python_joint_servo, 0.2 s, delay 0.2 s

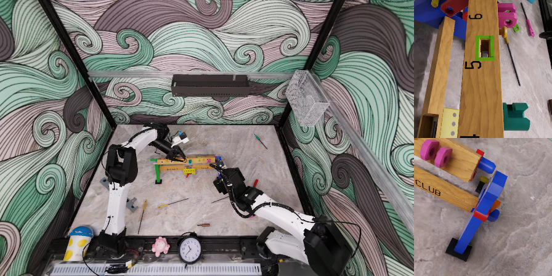R joints 41 65 31 -7 24 -4, 286 -149 137, 80 15 -59, 39 -86 32, 86. L joints -14 136 115 -79 60 59, 381 53 129, -30 -81 -50, -82 -5 57, 26. Camera -134 -53 896, 65 -1 -76, 0 -100 1
right.servo_j([0.712, 1.140, 0.549, -0.122, 0.417, -0.062])
right.gripper.move(0.086)
left.servo_j([-0.246, 2.368, 2.007, -1.373, 1.040, 1.038])
left.gripper.move(0.026)

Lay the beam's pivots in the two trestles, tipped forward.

right.gripper.move(0.087)
left.servo_j([-0.245, 2.374, 1.990, -1.354, 1.043, 1.034])
left.gripper.move(0.000)
